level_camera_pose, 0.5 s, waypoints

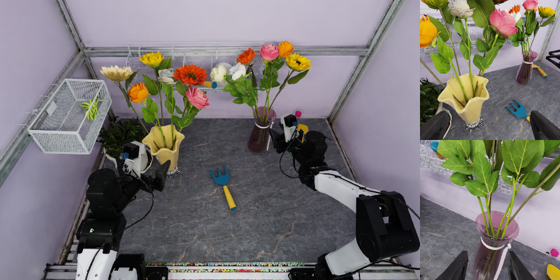R 246 647 600, -42 10 90, 89 -14 43, 47. L -167 564 400, 40 15 90, 91 -1 -40, 88. Camera 889, 0 77 64, 100 0 0
R562662400458510590589486543047 L458641350540515590591499460088

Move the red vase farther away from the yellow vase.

R560679406475503597597500525089 L458641350540515590591499459089
